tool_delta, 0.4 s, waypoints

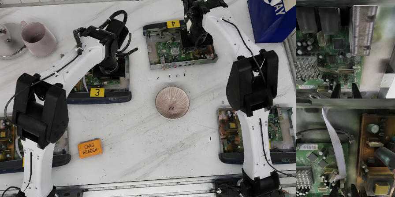R 157 795 459, 1 100 9, 99 -2 13, 15. L -125 803 344, 0 100 -1, 100 0 3, 15. Camera 833, 0 95 32, 100 0 0

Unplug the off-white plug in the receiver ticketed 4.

R508497496501505500501 L512524444485507508499
